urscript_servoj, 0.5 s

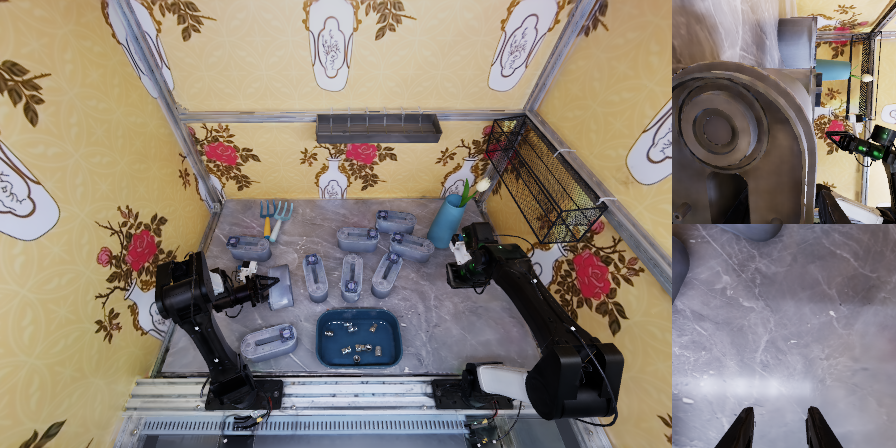R joints 3 73 60 -60 1 0, 266 -294 148, 30 0 -96, 3 -100 1, 34. L joints 23 115 43 -18 82 0, 310 257 54, 39 -91 -13, 4 -13 99, 39. Camera -135 48 886, 64 1 -76, 0 -100 -1
servoj([0.0448, 1.2772, 1.0476, -1.0447, 0.0092, 0.0064]) # right
rq_move(160) # right
servoj([0.4045, 2.0117, 0.7533, -0.3060, 1.4398, 0.0043]) # left
rq_move(146) # left

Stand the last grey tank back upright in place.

rq_move(159) # right
servoj([0.3639, 2.0187, 0.7664, -0.3038, 1.4376, -0.0011]) # left
rq_move(255) # left
